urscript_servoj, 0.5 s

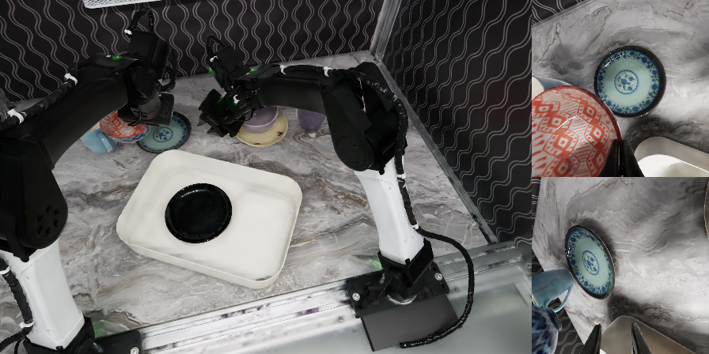R joints 30 125 97 -26 -17 70, 456 15 92, 35 54 -77, -44 -63 -64, 26. L joints -28 114 100 -50 -19 -7, 453 131 154, 50 11 -86, -21 -95 -24, 4. Camera -128 1 723, 54 -13 -84, -23 -97 0
servoj([0.5271, 2.1752, 1.6896, -0.4473, -0.2957, 1.2227]) # right
rq_move(184) # right
servoj([-0.4886, 1.9903, 1.7393, -0.8703, -0.3286, -0.1200]) # left
rq_move(243) # left

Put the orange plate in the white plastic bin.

servoj([0.4428, 1.8759, 1.3680, -0.3748, -0.1884, 1.3617]) # right
rq_move(181) # right
servoj([-0.5001, 2.1037, 1.8575, -0.8537, -0.3260, -0.1127]) # left
rq_move(255) # left
